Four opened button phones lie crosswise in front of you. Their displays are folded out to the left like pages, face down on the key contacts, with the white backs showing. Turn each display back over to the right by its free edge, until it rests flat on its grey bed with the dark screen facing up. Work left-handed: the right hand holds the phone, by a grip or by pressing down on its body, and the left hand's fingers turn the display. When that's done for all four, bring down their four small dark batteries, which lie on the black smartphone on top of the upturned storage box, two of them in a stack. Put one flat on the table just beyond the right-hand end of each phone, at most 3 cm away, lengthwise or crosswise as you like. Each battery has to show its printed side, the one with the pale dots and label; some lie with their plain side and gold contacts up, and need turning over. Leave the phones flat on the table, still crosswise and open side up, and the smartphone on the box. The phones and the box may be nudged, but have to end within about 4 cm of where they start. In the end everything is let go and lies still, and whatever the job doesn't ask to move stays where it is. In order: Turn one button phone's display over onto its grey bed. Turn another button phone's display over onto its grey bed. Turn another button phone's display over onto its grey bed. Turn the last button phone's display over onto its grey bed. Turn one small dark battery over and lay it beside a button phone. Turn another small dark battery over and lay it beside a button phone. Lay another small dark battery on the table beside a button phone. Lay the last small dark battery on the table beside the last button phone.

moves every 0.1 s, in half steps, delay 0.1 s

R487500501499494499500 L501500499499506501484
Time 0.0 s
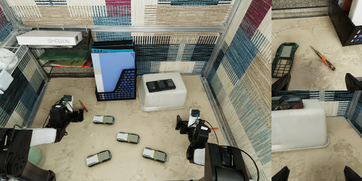C550 R575694362499527596600505500090 L420700379505550586600501494089

R474502502499490499500 L506500497497512503484
R446504503496478496500 L512502495494524505475
R419502506496466493500 L516500494493534507483
R430500504497470494500 L516496496495530507490
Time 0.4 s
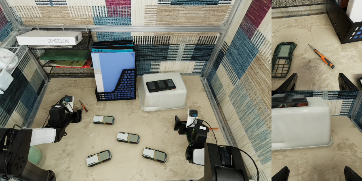C550 R571696362494529595600504504090 L421701378509553585599502488062

R428494507499468493495 L523488498498536507483
R423490511499464493495 L527482500498542507483
R424486512500466492500 L523480501498540507491
R417486513500464492500 L524480500498542507483
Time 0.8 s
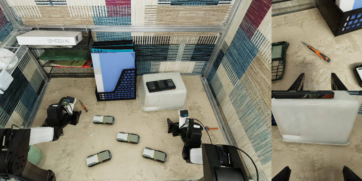C550 R560698362480534592598503520086 L423703376519557580596504474042

R413490512500462492500 L527484494497546508484
R422490512499464493500 L524486494497542506491
R419492512499464493500 L526486493495544507483
R415498510496462493500 L529492490493546507483
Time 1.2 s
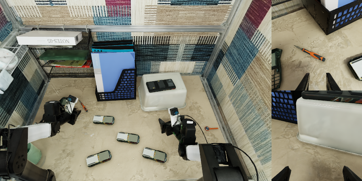C550 R548697363466536587593500537085 L425702376531559574590507457022

R420500508496464493500 L526494490493542507491
R418502505496462493495 L525500486491544505490
R415502505496460493495 L525508480488546505490
R421500505496464493500 L522506483490542504500
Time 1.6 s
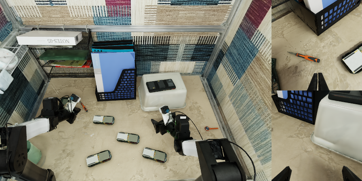C550 R536698364453539579585498552082 L427700376542562566580509441000

R415500505496462493500 L525504483490544504500
R411500503496460493500 L526502479488546505500
R421502502495464494500 L523502481490540504500
R416502500495462494500 L522502477490542504500
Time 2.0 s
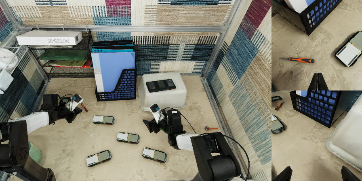C550 R523699365441543568574497567081 L430701375550567555567510426000

R415502499493460493500 L524506473487544504500
R422502501495464494500 L521504475486540502500
R417502498495462494500 L522502474486542502500
R414506495492460494500 L525502471486544502500
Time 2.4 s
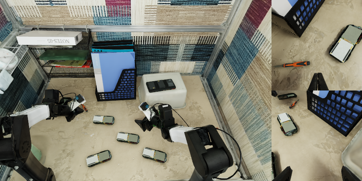C550 R511700366431548554560496580081 L432701374556572541550510414000

R422506495492462494500 L524502473487540501500
R417504495492460494500 L525502469486542499500
R415506491492458494500 L527500464484546501500
R423506489492462494500 L528498469485542498500
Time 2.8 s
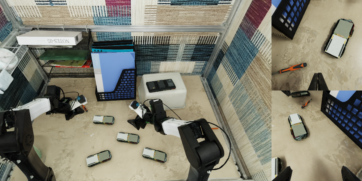C550 R498701367424552540545497589081 L432702374559576528534509406000

R418508488492460494500 L531498466483544499500
R423510487490462492500 L530498462483542499500
R425508490492462494500 L527498462483540499500
R434510484490466495500 L523502463483534499500
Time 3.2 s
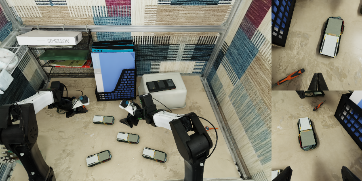C550 R488702368421555527531497595081 L435702374560578516517508402000

R448512482490470495500 L519504464483528499500
R457512482492474497500 L516506467483524499500
R464510484493478498500 L513506469484520501500
R467508484493480498500 L511504471486518499500
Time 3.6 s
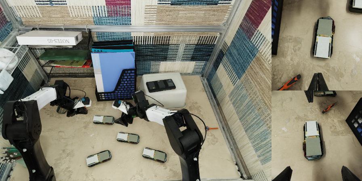C550 R480703367420558517520499598081 L437703372561579506504505400000

R471504486493484501500 L511502474486514499500
R475504488494486503500 L510504475486512499500
R476506489494486503500 L509508478486510499500
R475508490496486501500 L507510478487510498500
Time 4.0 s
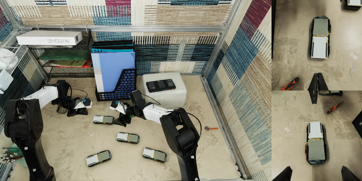C550 R477705367420559511515501599081 L438703371560580502497504400000

R476506492497488503500 L508508479487508498500
R482502489497490503500 L507504480487506498500
R485498489497492503500 L507500480487504498500
R488496492497492503500 L508498482489504497500
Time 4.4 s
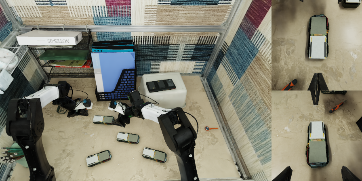C550 R476707367420560509512501599081 L438705371559581499495503400000

R488494492497492503500 L507498480489502497500
R488494492498492504500 L508498482489502497500
R490496492497494503500 L506498483489502497500
R493500493 L505498487492502497500
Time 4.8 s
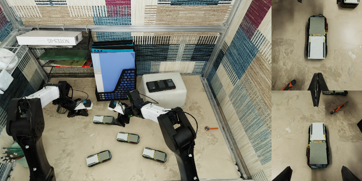C550 R475706366420559507510501599081 L438705370559580497494501400000

R497500497 L503498492494500497500
L503496494
L503496497
L503496500
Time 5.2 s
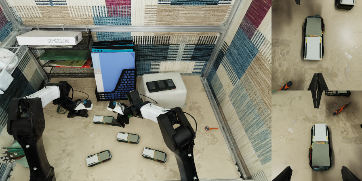C550 R474706365419559505508503600081 L438705368559580494493498400000

hold
hold
hold
hold
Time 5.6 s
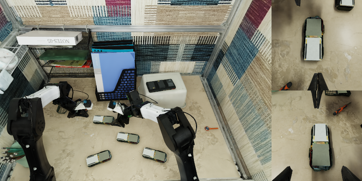C550 R474706365419559505508503600081 L439705368560580494493498400000

hold
R494508511 L499516511
R486518521 L499532523
R485528519 L500538524
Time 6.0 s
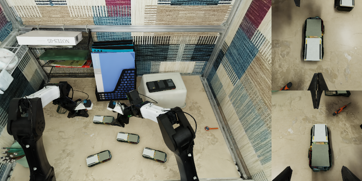C550 R474706366419559505508503600081 L439705368560579494493498400000

R490534509 L500538521
R491536502 L504530516504502499500
R489530502 L505528514504502496500
R489528502 L507530510
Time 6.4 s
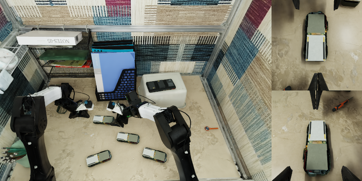C550 R473712368420559504508504600081 L439710370561579493493497400000

R489524502 L507530507
R491522502 L507526505504502496500
R494518503 L506522503
R496514501 L507526499500500494500
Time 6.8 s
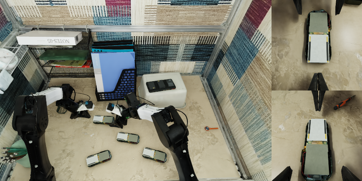C550 R471715368419559504507503600081 L439712371562578494493498400000

R497510500 L507528499500502492500
R497508500 L509530498499502490500
R499510499 L506526497499502493500
R499510499 L504518499
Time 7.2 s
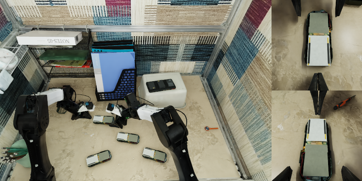C550 R471715368419558505507502600081 L441715371565576494493497400000

R499510499 L501512499
R500512497 L500512497
R502512496 L499512499
R504510496 L499512499
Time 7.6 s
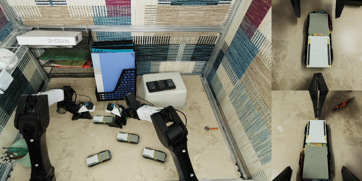C550 R470715368419558505508502600081 L441715371566575493493497400000

R504508499 L499512499
R503504500 L500510497
L500506497
hold
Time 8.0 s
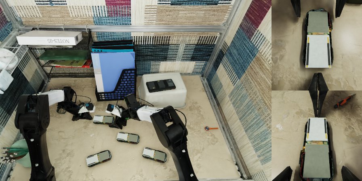C550 R471717368419559505508502600081 L441717371566575493492498400000

hold
hold
R500500500500500500463
R500500500500500500463
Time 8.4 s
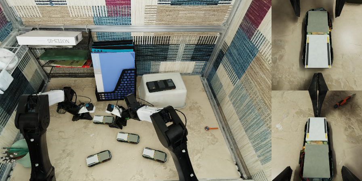C550 R471717368419559506509502600073 L441717371566575493492498400000

R500500500500500500480
R500500500500500500492
R500500500500500500492
R501500499500500500492
L514500498500498497500
L528502498
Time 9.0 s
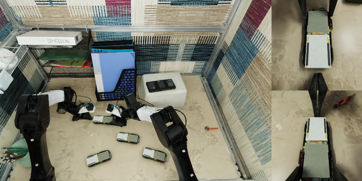C550 R471717368419559506509502600053 L441717371566575493492498400000

L533496500500498494500
L534488504502498490500
L529474506501498483500
L531466504501500475500
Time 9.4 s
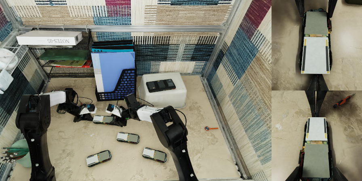C550 R471717368419559506509502600053 L443718370566574493493497400000

L532454503500500467500
L535444503499500460500
L537438502498500456500
L537434502498500453500
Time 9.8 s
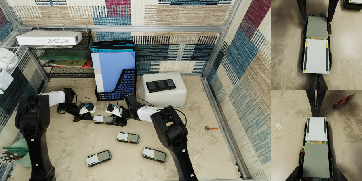C550 R471717368419559506509502600053 L444716370572569494493498400000

L528444501497500464500
L520454501498500477500
L515462502499500487500
L514466503499500493500
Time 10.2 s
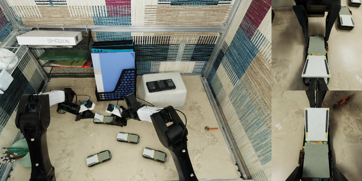C550 R471717368419559506509502600053 L449710370582556493493498400000

L514468503
L515468505
L525466504
L531462504
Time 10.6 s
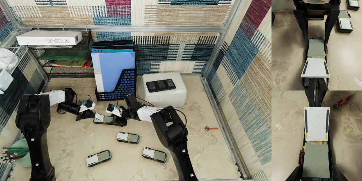C550 R471717368419559506509502600053 L450709369583555492493497400000

L537464504
L539464507506498497500
L546468506505498485500
L556470505503496470500
